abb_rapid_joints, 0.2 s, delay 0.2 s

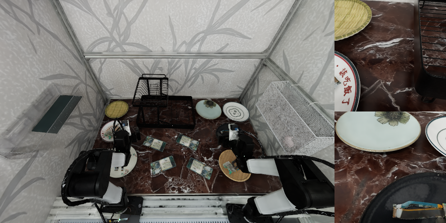R joints 5 93 22 48 -1 -4, 393 -263 81, 92 10 -39, 14 -99 6, 95. L joints 4 90 20 47 -5 -4, 381 343 82, 91 15 -39, 17 -99 2, 95. Camera -42 80 795, 64 4 -77, 6 -100 0
T_ROB_R: MoveAbsJ [5.5,93.1,22.2,48.3,-0.6,-4.4], vmax, fine, tool0;
T_ROB_R: g_MoveTo 94.8;
T_ROB_L: MoveAbsJ [4.2,90.1,20.1,47.0,-4.8,-3.7], vmax, fine, tool0;
T_ROB_L: g_MoveTo 94.8;

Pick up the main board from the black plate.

T_ROB_R: MoveAbsJ [5.7,92.1,28.1,36.1,2.5,5.0], vmax, fine, tool0;
T_ROB_L: MoveAbsJ [2.2,87.5,22.8,36.9,-4.5,4.5], vmax, fine, tool0;
